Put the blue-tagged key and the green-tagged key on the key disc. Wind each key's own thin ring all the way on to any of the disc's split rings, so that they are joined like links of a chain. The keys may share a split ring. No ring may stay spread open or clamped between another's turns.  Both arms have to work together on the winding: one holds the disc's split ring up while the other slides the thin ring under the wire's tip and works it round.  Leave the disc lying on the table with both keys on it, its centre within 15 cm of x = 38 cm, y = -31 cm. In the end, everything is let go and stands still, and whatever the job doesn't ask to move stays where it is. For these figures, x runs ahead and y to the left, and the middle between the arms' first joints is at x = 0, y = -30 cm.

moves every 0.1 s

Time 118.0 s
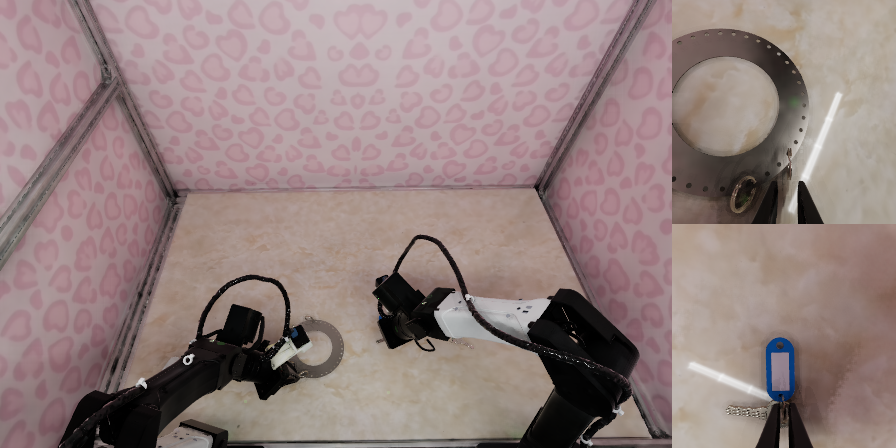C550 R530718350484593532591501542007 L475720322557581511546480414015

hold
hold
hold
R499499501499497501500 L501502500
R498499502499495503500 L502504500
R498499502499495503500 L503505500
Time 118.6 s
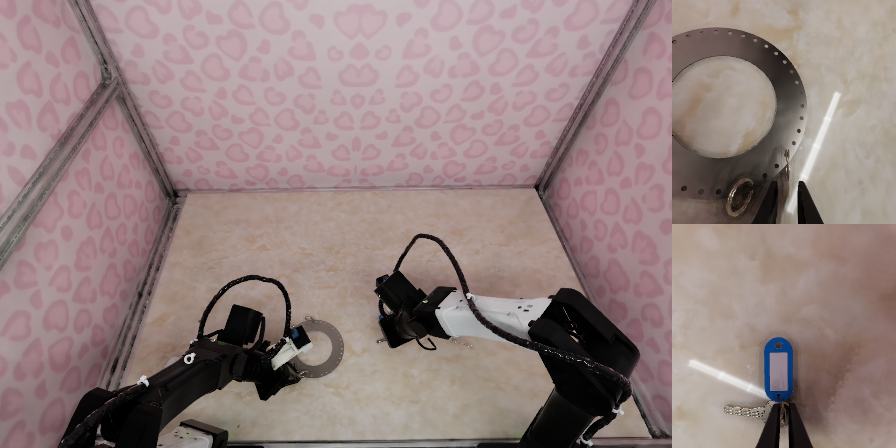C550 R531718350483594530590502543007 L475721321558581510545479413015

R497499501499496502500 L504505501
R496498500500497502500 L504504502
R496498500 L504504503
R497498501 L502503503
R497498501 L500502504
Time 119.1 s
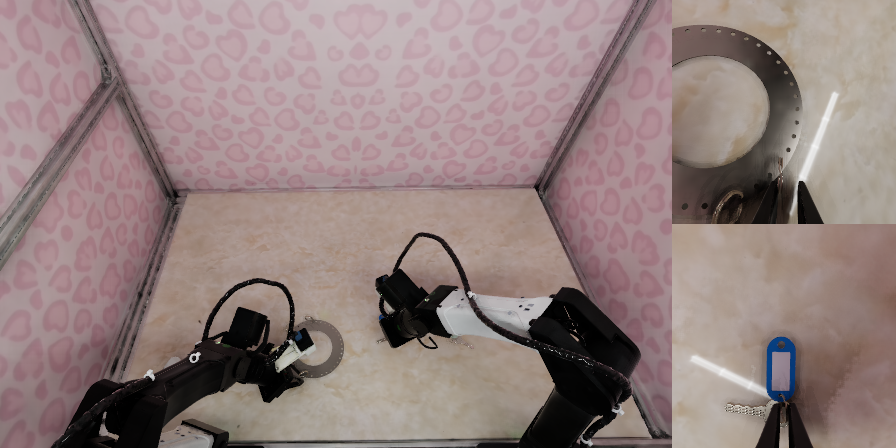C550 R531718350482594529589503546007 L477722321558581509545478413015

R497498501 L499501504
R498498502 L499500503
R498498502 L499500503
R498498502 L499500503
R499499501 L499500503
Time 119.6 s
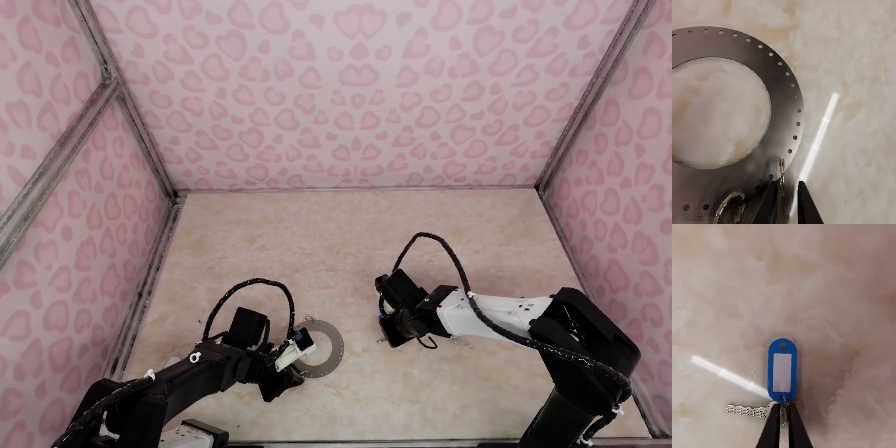C550 R530718350481594529589504546007 L477722321558581510545478413015

L498501502
L499500502
hold
hold
hold
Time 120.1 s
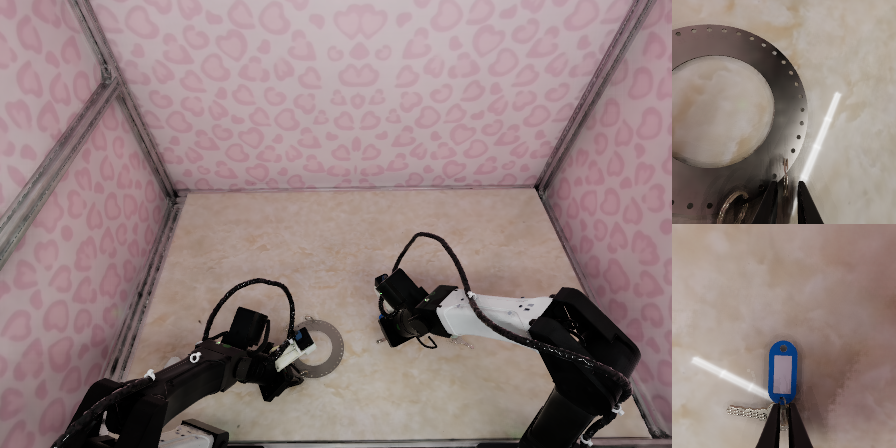C550 R530718350480593530589504546007 L477723322557581511546479414015

hold
R500500500500500500493 L500500501
R500500500500500500493 L499500502
L499500502
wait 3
L500500501500500500494
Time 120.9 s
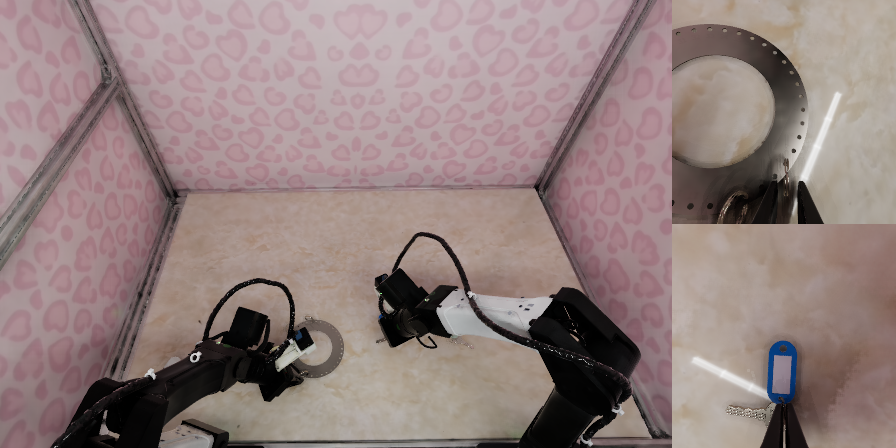C550 R530718350480593530589504546003 L477723322557581511546479414013

L500499501500500500494
L500499501500500500493
L500499501500500500495
hold
hold
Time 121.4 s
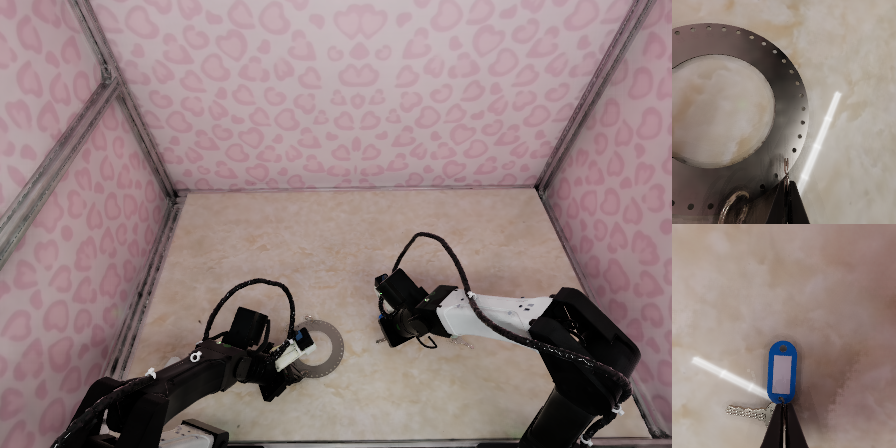C550 R530718350480593530589504546003 L477723322557581510546479414002

hold
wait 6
R500487499 L500498500
R500475499 L500497500
R491468495503501503498 L500496503500499499500
R480465491507503508498 L499496505500498498500
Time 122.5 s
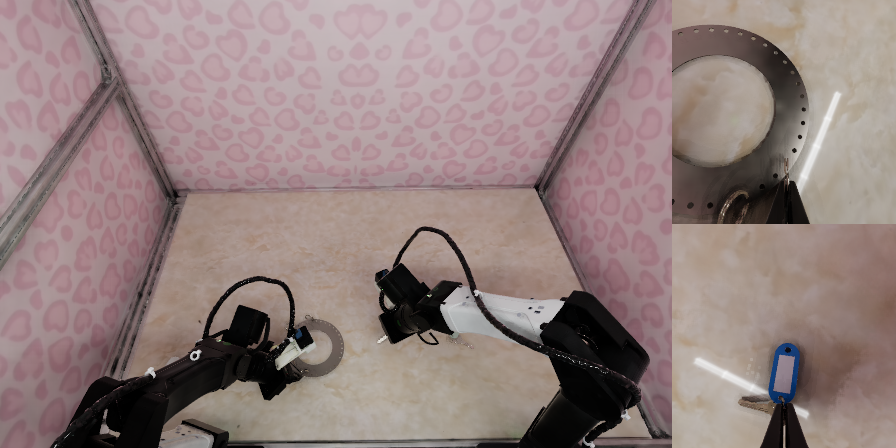C550 R529712350478592531589505546003 L476722322557581511546479414002

R475471485508504510498 L499496509499497498500
R472477482509505510498 L500497511498497497500
R474483484509507510498 L502497513497496496500
R475485486510508511498 L502497513497496495500
R474486489511509512498 L503497515497495494500
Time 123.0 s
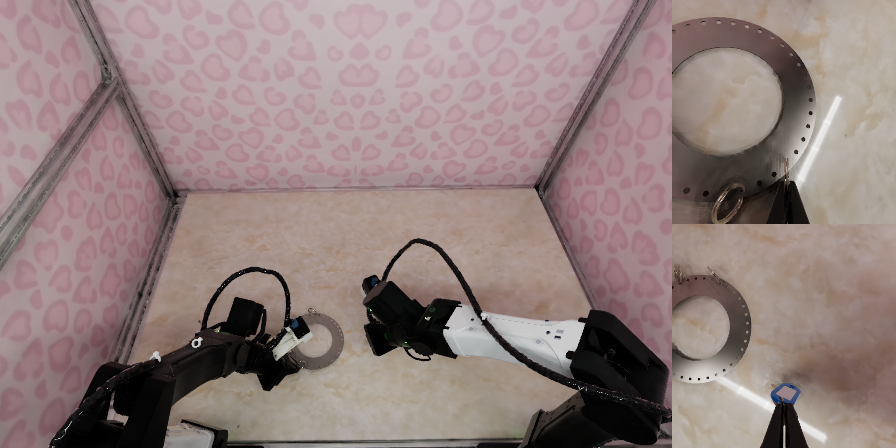C550 R518704342468586540588511547002 L475722327557581511551475417002

R473486490512509514498 L504496517498494494500
R472488492513509514498 L505496518498494494500
R471490493513510515498 L506495518498494494500
R470492493514510516498 L506495519498493493500
R470496494514510516498 L507495519498493493500
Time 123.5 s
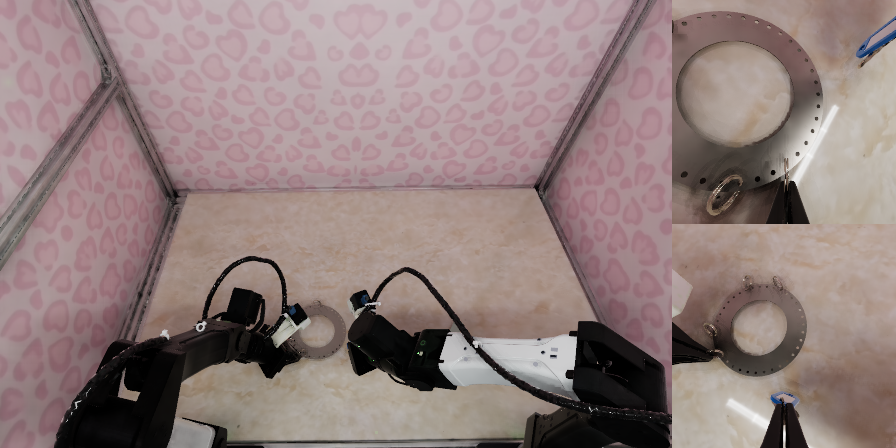C550 R506702335457574552587519545002 L475722333559579512556470423002

R472502494513510514498 L507496517498494494500
R476505496511509513498 L507497515498495494500
R480503498510509512498 L506497512499495495500
R488500502507508510498 L505497508500496496500
R490499502507507508498 L505498506500497496500
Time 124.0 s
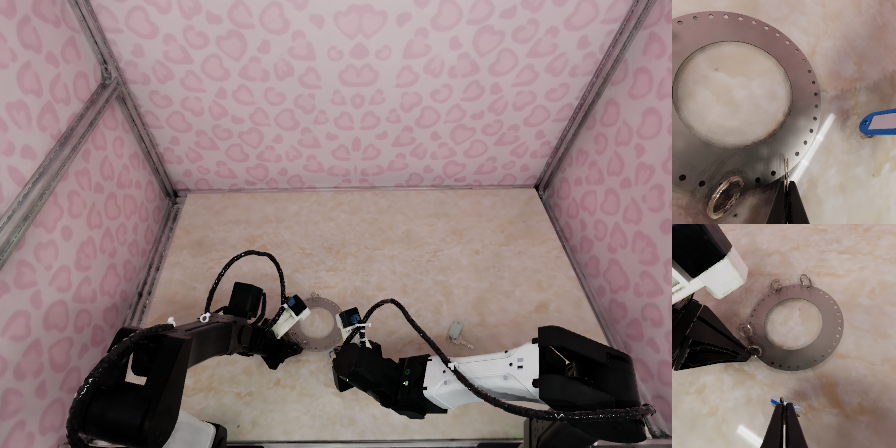C550 R498704332452563561587525543002 L476722337561578514559467426002

R492501501506506507498 L505498506500498496500
R492504499505505506498 L504499505500499497500
R493507498505505505498 L504499505500499497500
R494506498505505504498 L504498505500498497500
R494505498505505504498 L504499505500498497500
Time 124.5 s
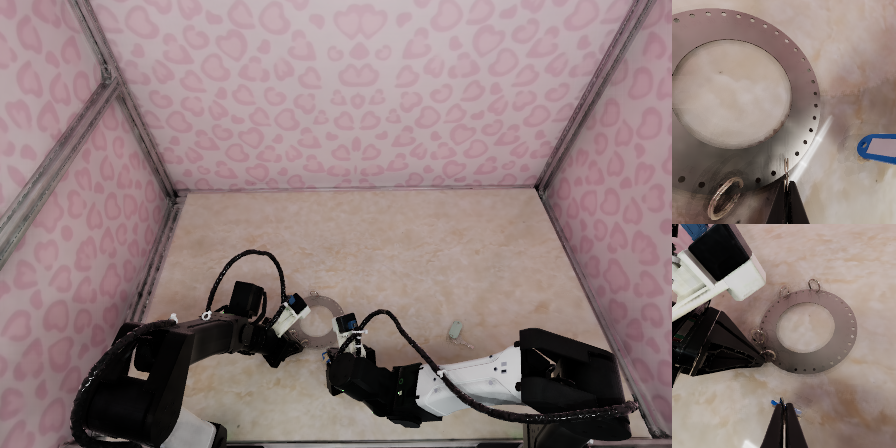C550 R494705331450557565586527543002 L477722338561578514560466427002

R494505498504505504498 L504499505500498497500
R497504500503505504498 L504499504500499497500
R499503501503504503498 L504498504500499497500
R501502501502504502498 L504497503500499497500
R501503500502503501498 L504497503501499497500
